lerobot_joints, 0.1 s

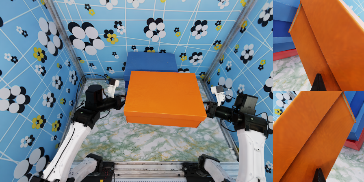R joints -19 55 70 -61 -64 -3, 232 -226 355, 59 75 -31, 48 -63 -61, 0. L joints -15 58 64 -28 39 -25, 273 122 348, 53 -79 -31, -53 -59 61, 0. Camera -118 73 885, 63 0 -77, 1 -100 0
{"right_j1.pos": -19.1, "right_j2.pos": 54.6, "right_j3.pos": 69.5, "right_j4.pos": -60.7, "right_j5.pos": -64.2, "right_j6.pos": -3.2, "right_grip.pos": 0, "left_j1.pos": -15.5, "left_j2.pos": 58.4, "left_j3.pos": 63.8, "left_j4.pos": -28.0, "left_j5.pos": 38.7, "left_j6.pos": -24.8, "left_grip.pos": 0}

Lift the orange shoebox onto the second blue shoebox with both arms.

{"right_j1.pos": -10.6, "right_j2.pos": 55.4, "right_j3.pos": 81.8, "right_j4.pos": -55.1, "right_j5.pos": -62.1, "right_j6.pos": 15.8, "right_grip.pos": 0, "left_j1.pos": -12.6, "left_j2.pos": 61.7, "left_j3.pos": 78.7, "left_j4.pos": -36.1, "left_j5.pos": 53.1, "left_j6.pos": -29.3, "left_grip.pos": 0}
